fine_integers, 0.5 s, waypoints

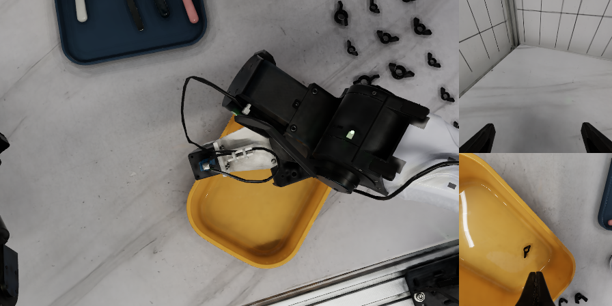R 261 -64 112, 25 21 -94, 97 0 26, 3. L 395 349 99, 89 33 -32, 35 -94 3, 91. Camera 156 8 772, 14 -3 -99, -29 -96 -1
26086,-6369,11169,21413,21922,5157,298,39501,34858,9916,-23708,-4569,-17046,9138

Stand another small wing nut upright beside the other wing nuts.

25468,-20697,9314,23082,20593,4434,0,39501,34860,9920,-23697,-4572,-17057,9160
